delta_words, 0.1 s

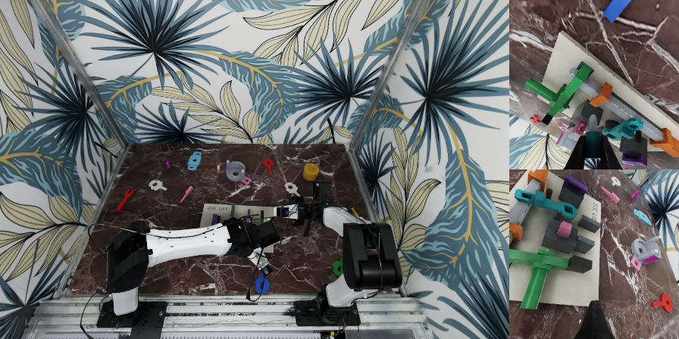R 100 799 438, -79 52 32, -1 -53 85, 0. L -9 799 325, 6 88 46, -80 32 -50, 13. Camera 890, 1 79 62, 100 -1 0

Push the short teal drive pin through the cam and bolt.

R tipaway 0 L left 32 up 15 away 6 tipaway 2 cw 8 tipleft 10 close 13
